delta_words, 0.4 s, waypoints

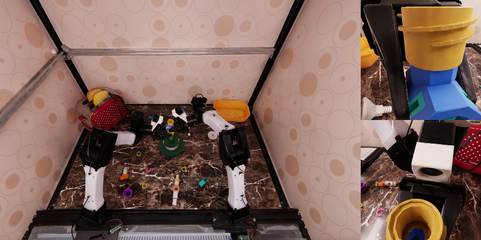R -46 691 530, -95 26 -17, -16 4 99, 31. L -51 732 529, 100 6 -6, -5 -5 -100, 37. Camera 878, 1 77 64, 100 -1 0

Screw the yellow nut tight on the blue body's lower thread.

R left 1 down 2 tipaway 1 ccw 7 tipleft 1 close 10 L left 2 down 14 tipaway 4 cw 8 tipright 2 close 12
